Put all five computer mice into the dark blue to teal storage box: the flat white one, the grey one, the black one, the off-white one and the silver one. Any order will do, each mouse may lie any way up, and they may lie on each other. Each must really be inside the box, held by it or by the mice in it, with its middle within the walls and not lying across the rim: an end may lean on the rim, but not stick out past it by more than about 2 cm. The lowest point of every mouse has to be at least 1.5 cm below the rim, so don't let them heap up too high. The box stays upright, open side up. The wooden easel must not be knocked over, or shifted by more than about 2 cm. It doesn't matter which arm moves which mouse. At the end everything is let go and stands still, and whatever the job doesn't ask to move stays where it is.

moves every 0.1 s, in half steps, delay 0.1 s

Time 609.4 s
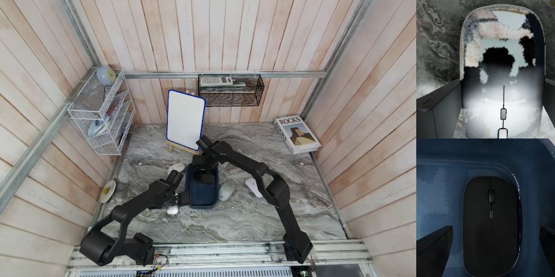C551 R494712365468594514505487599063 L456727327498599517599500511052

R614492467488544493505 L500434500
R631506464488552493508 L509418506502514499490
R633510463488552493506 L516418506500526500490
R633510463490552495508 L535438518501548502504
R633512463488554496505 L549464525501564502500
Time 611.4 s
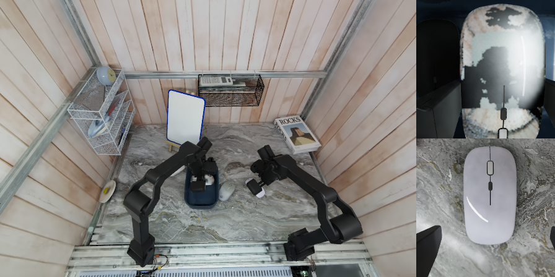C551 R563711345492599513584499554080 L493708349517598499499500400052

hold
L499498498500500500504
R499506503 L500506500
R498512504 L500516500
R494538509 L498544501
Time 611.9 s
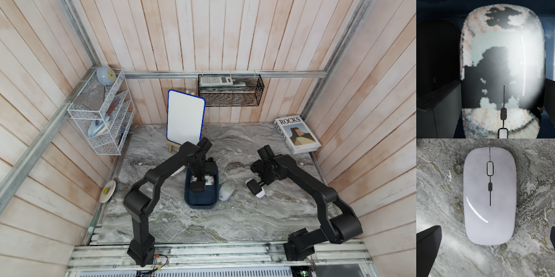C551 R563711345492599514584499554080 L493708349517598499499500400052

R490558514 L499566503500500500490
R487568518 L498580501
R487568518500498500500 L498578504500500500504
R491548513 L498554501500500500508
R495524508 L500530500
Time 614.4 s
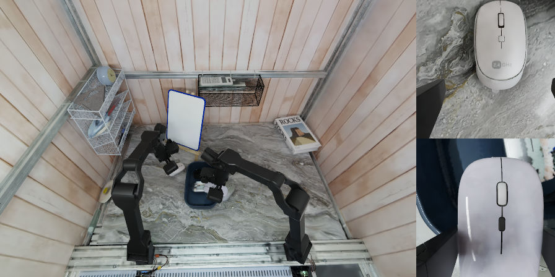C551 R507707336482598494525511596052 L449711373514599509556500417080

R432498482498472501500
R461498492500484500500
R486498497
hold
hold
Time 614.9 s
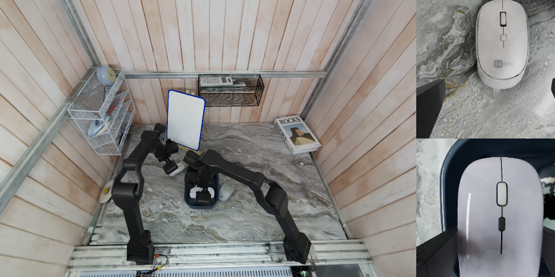C551 R492707332484598487502514599052 L449711374514599509556500417080

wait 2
R498508501 L501506502
R499514503 L504512502
R498542501 L515538505
R494566499 L525558510
R496578500498502501500 L528572511500502500500
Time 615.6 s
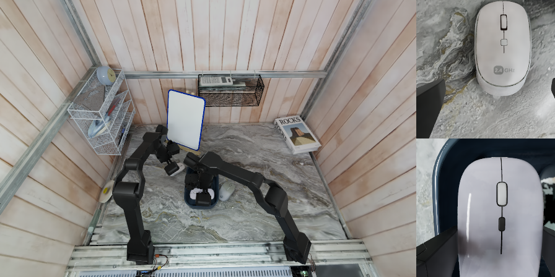C551 R492710332484598487502514599052 L450714374514599509556500417080

R496578500 L528572511
R497552499500500500508 L520548506
R497528499 L512526504
R497508499500500500514 L504508502502500499466
R500502500500500500507 L503502501499500498466
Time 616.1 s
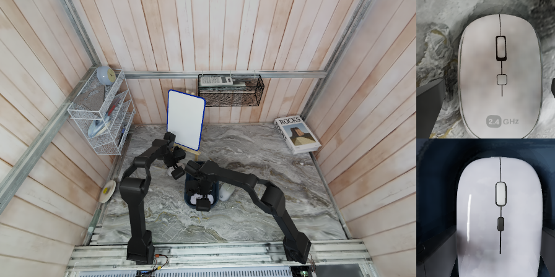C551 R491726332484598487502514599056 L456728376514599509555500417073

R501500502500500500506 L502500499499500498479
L502500499500500500493
R500492500 L500500500500500500493
R499482498 L501500502500500500493
R503452501 L500492500
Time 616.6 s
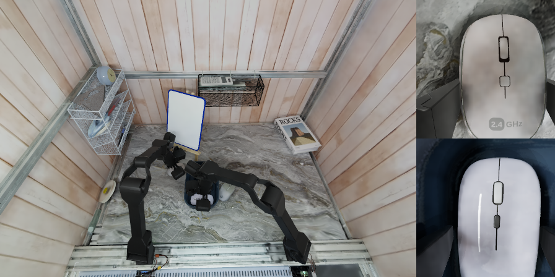C551 R491725332484598486502514599063 L456728376514599509556500417053

R504428500 L500482500
R527426509503484505500 L499454498
R552438519505470508500 L501426497
R590466537509450513506 L502414496
R616488547509434518506 L503416493502502499490
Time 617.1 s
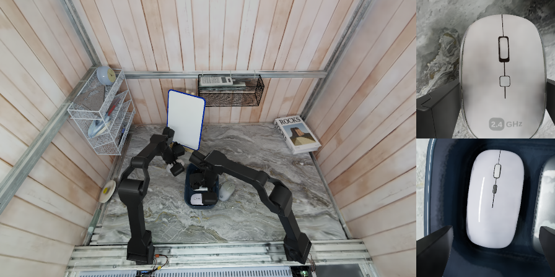C551 R498710335482597485488512598064 L456717376514599509556500417053

R631502552506426520508 L528446473500514500490
R632502554504424521505 L553474449501526502490
R622500546500430519508 L581496422498538501490
R611500540499436517505 L591500409500544500490
R572502527498458511500 L600502400500548500490
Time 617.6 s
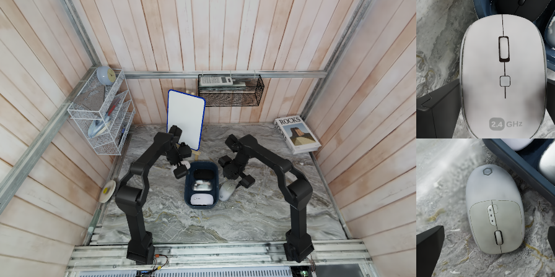C551 R529709347475593472431503573077 L467708364516599506539499408053

R540500515499476506500 L600502400500548500490
R512498504498492501500 L593500407500544500490
L586500416500540500490
L555500446500526500490
L529500472501514502490
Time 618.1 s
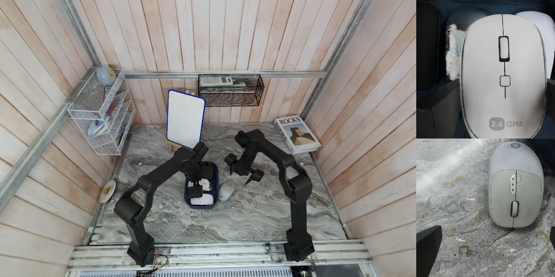C551 R537709350475591467421501561079 L489707343517599500504499400053

L506502491
hold
hold
hold
hold
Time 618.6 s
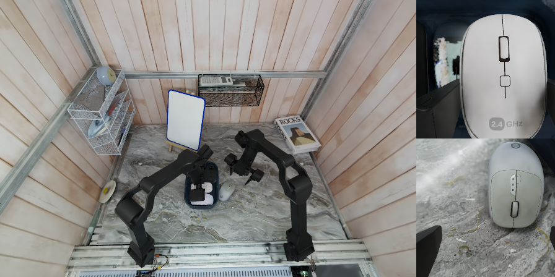C551 R537709350475591467421501561079 L492708340516599499498500400053

hold
L500506500
L503510501
L501528502
L499544503
L499554503
L502552503
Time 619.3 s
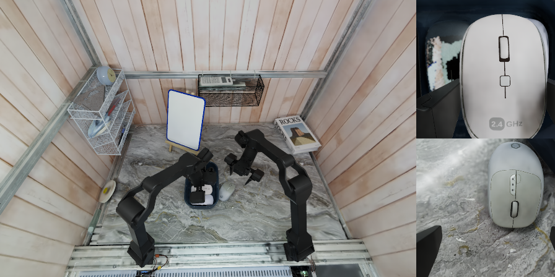C551 R537709350475591467421501561079 L492714340516599499498500400053

L501536502499500498507
L501518502
L501506502502500499514
L501502502502500499506
L499500498500500500505
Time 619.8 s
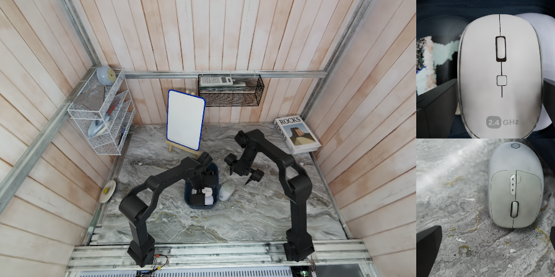C551 R537709350475591467421501561079 L492720340517599499498500400062

hold
L498490501
L499482503
R493506497502500499500 L497450499
R487510499 L496420498
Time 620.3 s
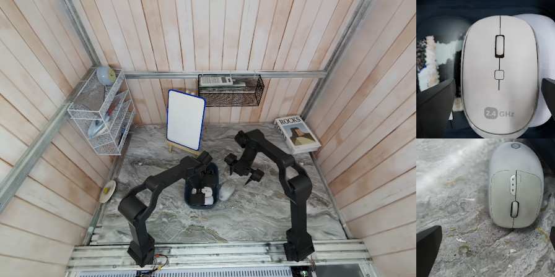C551 R537709350475591467421501561079 L492717340517598500498500400064

R468528494508502497500 L465408501500488500500
R454544491512502492500 L436416500500480500500
R455556486510502494500 L393446507500466500507
R464558485505502497500 L368474506500456500507
R480558487 L364494506500454500512
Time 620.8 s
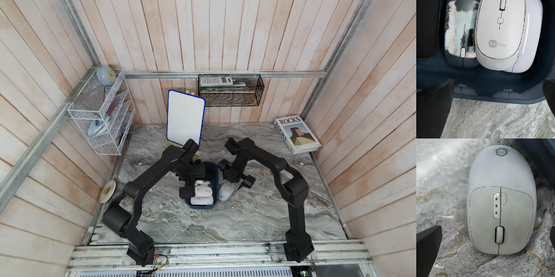C551 R528718347479594473422500562079 L477700341517598502515500401069

R485552488 L375500504500458500507
R492536491 L416502502500474500511
R497520495 L455500500500486500506
R497508499500500500472 L487498501
R499504498500500500472 L496500500
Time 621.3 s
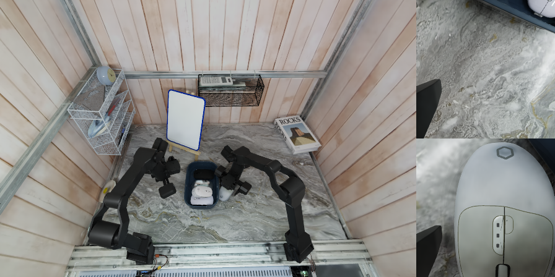C551 R525728344479594474422500562072 L455699341516598507540500408086

R501502502500500500487
R502500499500500500495
R500498500500500500494
R502500499500500500494
R504500500500500500504
R507498500
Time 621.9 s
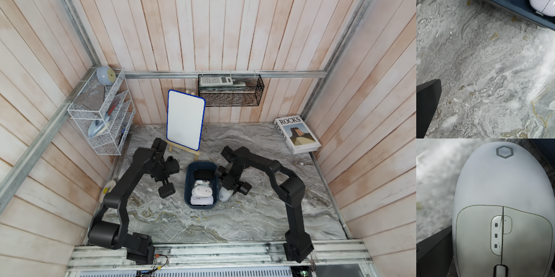C551 R526728344479594473422500563057 L455699341516598507541500409086

R507480500
R504462500
R499430498
R499408498
R492418503500508500500
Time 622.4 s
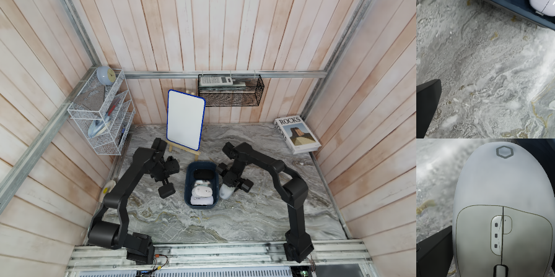C551 R526718345479594473422500563057 L455699341516598507541500409086

R483436506500516500500
R451468520498542501500
R423484532498562504500
R407494540498578504500
R402494544498582504500
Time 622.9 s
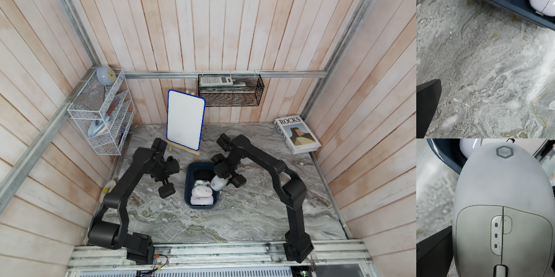C551 R515708349472594481447501585057 L455699341516598507541500409086

R407494540498576504500
R415494538498572504500
R445496526499546503500
R471496514499526503500
R490498506500508500500
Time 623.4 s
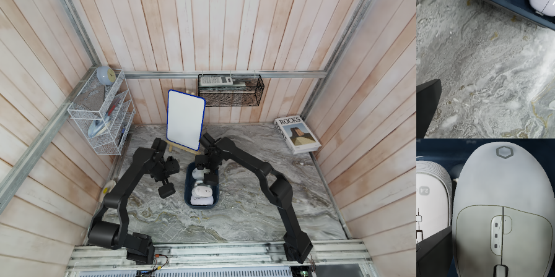C551 R496708358467594500500501600057 L455699341516598507541500409086

R497498502
hold
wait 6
R498504501
R499510503
R499530503
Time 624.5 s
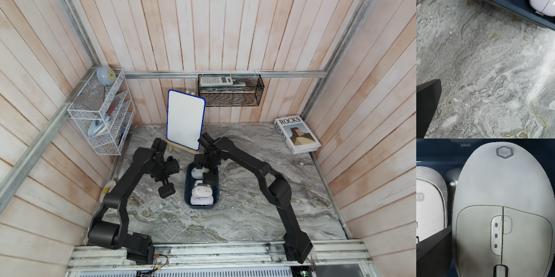C551 R495708358467594501502500600057 L455699341516598507541500409086

R500546504
R499554503
R501554502
R501536502498502501508
R501518502
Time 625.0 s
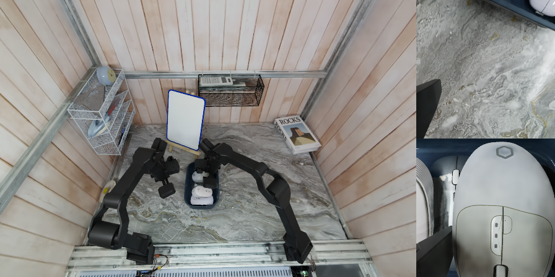C551 R495719359467594501502500600058 L455699341516598507541500409086

R500506500500500500514
R500502500500500500507
R498498501500500500506
hold
R500492500
